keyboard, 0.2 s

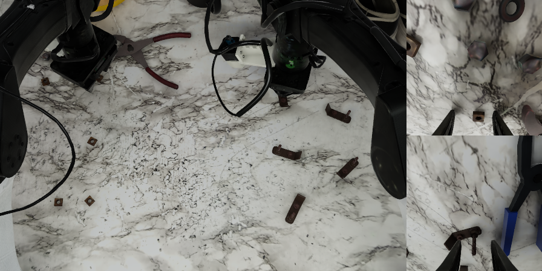R 131 825 404, 0 100 0, 26 0 96, 34. L -210 844 426, -1 100 -3, 52 3 86, 44. Camera 858, -1 94 35, 100 1 0

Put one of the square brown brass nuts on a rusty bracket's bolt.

L> d1
